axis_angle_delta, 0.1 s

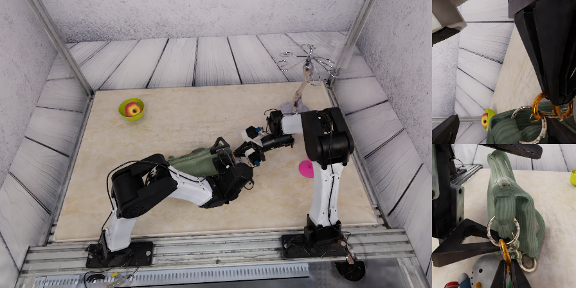R 321 -89 83, -15 95 -28, 99 16 0, 3. L 313 -39 124, 98 2 -19, -18 -26 -95, 86. Camera -186 -5 892, 56 -1 -83, -4 -100 -2

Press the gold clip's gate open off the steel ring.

right position: -0.5 0.1 0.5; rotation: 0.84 0.49 0.25 2.0; gripper: 0.0
left position: 0.0 -1.6 0.5; rotation: -0.64 0.06 -0.77 4.4
